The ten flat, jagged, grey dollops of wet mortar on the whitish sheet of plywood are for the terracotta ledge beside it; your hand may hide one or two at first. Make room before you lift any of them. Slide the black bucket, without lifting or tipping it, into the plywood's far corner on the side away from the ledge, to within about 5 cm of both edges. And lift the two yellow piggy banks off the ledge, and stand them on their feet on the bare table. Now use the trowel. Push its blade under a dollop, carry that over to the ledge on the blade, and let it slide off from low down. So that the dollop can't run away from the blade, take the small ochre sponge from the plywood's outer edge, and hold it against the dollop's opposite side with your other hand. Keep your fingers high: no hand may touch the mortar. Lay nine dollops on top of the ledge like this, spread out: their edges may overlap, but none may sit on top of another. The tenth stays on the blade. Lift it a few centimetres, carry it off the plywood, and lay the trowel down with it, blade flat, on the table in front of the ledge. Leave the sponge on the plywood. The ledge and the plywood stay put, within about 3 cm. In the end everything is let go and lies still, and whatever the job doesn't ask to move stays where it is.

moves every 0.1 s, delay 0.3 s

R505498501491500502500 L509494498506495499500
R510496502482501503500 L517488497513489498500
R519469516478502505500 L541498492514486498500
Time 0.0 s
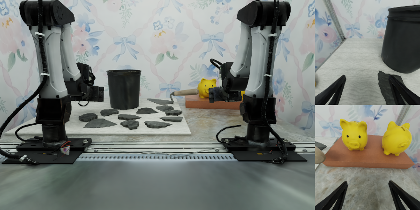C513 R580549500513541590599491490092 L423545496490529595600504509092

R526448526477504507500 L552506488514483498500
R533448531474504509500 L559505490513479499500
R535461529470504510500 L557497496514473499500
R539489530467503510500 L553484513515467497500
R541509532466503511500 L548485522512463496500
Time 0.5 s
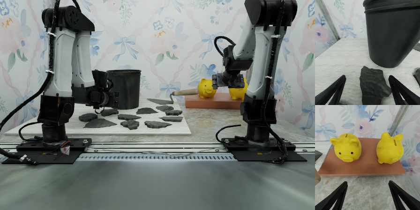C513 R589528513516553584599494485092 L447553491489524596599508510092

R537517529470502510500 L526494527506464499500
R532514526476501508500 L509505527501467502500
R520510515483499506500 L495513518497475505500
R513506509487498505500 L493514513496481506500
R505507499490498504500 L491511504496487506500
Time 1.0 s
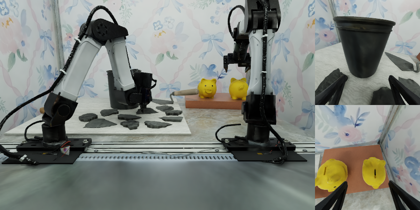C513 R608520534516574565598498478092 L473544503460508591591493540092

R501507496493498503500 L492509500497492505500
R499509493495498502500 L492509498497494505500
R499507495496499501500 L494508498498496504500
R500505497 L495508499498496504500
R500505498 L495507499498497503500
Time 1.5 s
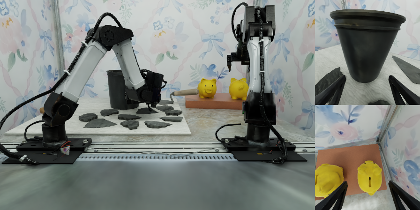C513 R612520537513580558598500479092 L473545507448509585585495552092

R500503499 L496505500498497502500
R501502501 L498501501
L499500501
R501499501
hold
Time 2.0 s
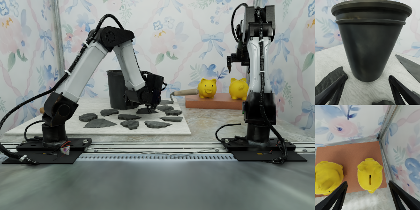C513 R611521536512582556598499479092 L471547506445509583584499555092

hold
hold
hold
hold
R503506508502500500500 L498499507501502500500
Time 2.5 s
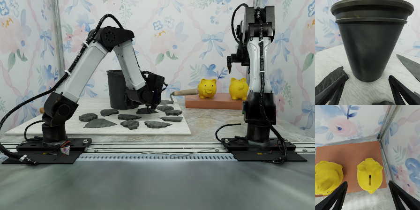C513 R611522536512582556598500479092 L471548506445509583583500555092

R506514515502501500500 L496499514
R509527523 L492501522
R510539527501502500500 L490504528500503500500
R509535525 L483502529500502500500
R507525522 L476500527500501500500
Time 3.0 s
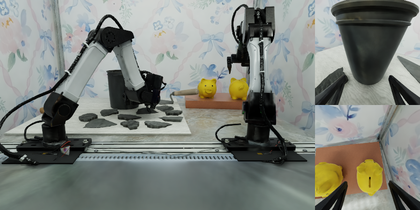C513 R613525538512582556598500479092 L468548509443508582582499557092

R506510518503501500500 L468500525500499500500
R505501516504501499500 L456500527501496500500
R504498511504501499500 L445500527501492501500
R502500506 L438500526501488501500
R501501504501501500468 L437499524501487501500
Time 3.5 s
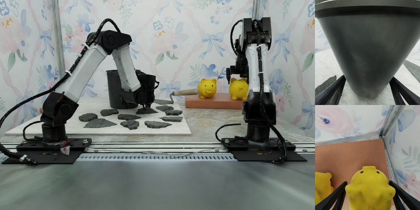C513 R615537545512583555598500479092 L463548518447510584584498553092

R501502503501501500468 L439498523501487501500
R501502502501501500479 L441499522500488502500
R501503502501501500480 L442499522500488502500
R501503502501501500480 L441499521500488502500
R501502502 L439500521500488502500
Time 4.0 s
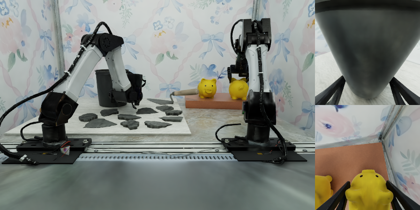C513 R615536546512582556598500479080 L446549529440510579580498560093

R500497497499501501490 L438500520500488502500
R499490494 L437500519500487502500
R500481492 L438500519499487501500
R500472491 L438500519499487501500
R501472494 L437499517500487501500
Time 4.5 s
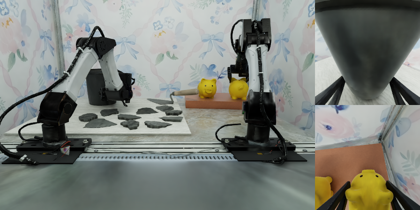C513 R615536547513581557598500478080 L430548538434509574575498567093

R501478496 L436500517500487501500
R499489495 L440500515500488501500
R499495494 L444500513500489501500
R499494496 L453501508500490501500
R499493497 L460500504500491501500
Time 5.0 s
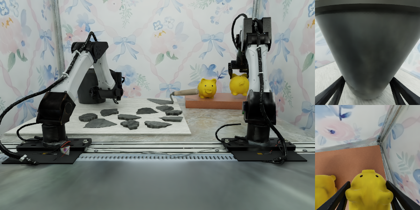C513 R615530546513581557598500478080 L413548548427509568568498573093

R499492498 L469501500500492501500
R500492499 L474500497500493501500
R500492500 L475500496500493501500
R500495500 L475500496500494501500
R500495500 L476500496500494501500
